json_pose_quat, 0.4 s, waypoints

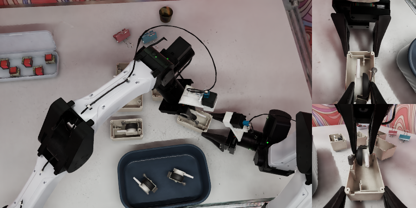R 288 -190 34, 40 90 -20, 92 -40 1, 55. L 311 -127 77, -26 -54 -80, -92 39 4, 21. Camera 10 -15 878, 38 -2 -93, 1 -100 2
{"right": {"position": [0.288, -0.190, 0.034], "rotation": [0.344, -0.646, -0.425, -0.533], "gripper": 0.055}, "left": {"position": [0.311, -0.127, 0.077], "rotation": [0.273, 0.527, -0.789, 0.160], "gripper": 0.021}}

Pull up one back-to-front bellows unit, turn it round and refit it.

{"right": {"position": [0.282, -0.195, 0.005], "rotation": [0.335, -0.703, -0.394, -0.487], "gripper": 0.045}, "left": {"position": [0.312, -0.129, 0.085], "rotation": [0.273, 0.523, -0.788, 0.176], "gripper": 0.015}}
